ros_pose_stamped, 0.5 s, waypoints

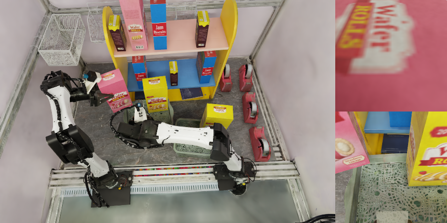R 232 129 222, 80 10 -59, 8 -100 -6, 23. L 337 265 299, 33 -86 -38, -93 -36 -1, 61. Camera -155 24 992, 47 -2 -88, -7 -100 -2
right_pose: {position: {x: 0.2316, y: 0.1295, z: 0.2223}, orientation: {x: -0.892, y: -0.020, z: -0.449, w: 0.045}}
right_gripper: {position: 0.0225}
left_pose: {position: {x: 0.3372, y: 0.2651, z: 0.2988}, orientation: {x: 0.682, y: -0.473, z: 0.461, w: 0.314}}
left_gripper: {position: 0.0607}

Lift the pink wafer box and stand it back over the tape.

right_pose: {position: {x: 0.2962, y: 0.1669, z: 0.1806}, orientation: {x: -0.898, y: -0.026, z: -0.437, w: 0.050}}
right_gripper: {position: 0.0170}
left_pose: {position: {x: 0.3564, y: 0.3055, z: 0.3187}, orientation: {x: 0.719, y: -0.404, z: 0.498, w: 0.267}}
left_gripper: {position: 0.0495}
